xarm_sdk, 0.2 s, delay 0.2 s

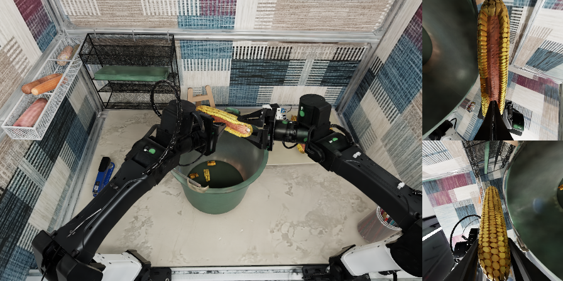R 320 -7 353, 30 94 -17, -24 -10 -96, 47. L 318 52 359, 66 -66 -37, 42 -9 90, 0. Camera -147 94 885, 62 -2 -79, -2 -100 1
right.set_servo_cartesian([319.7, -7.5, 352.8, -100.2, 11.5, -19.6])
right.set_gripper_position(428)
left.set_servo_cartesian([318.1, 52.4, 359.2, 112.4, 12.6, 50.1])
left.set_gripper_position(0)

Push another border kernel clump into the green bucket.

right.set_servo_cartesian([319.1, -7.3, 353.0, -100.2, 11.6, -19.4])
right.set_gripper_position(23)
left.set_servo_cartesian([324.1, 44.7, 355.2, 112.3, 12.6, 50.2])
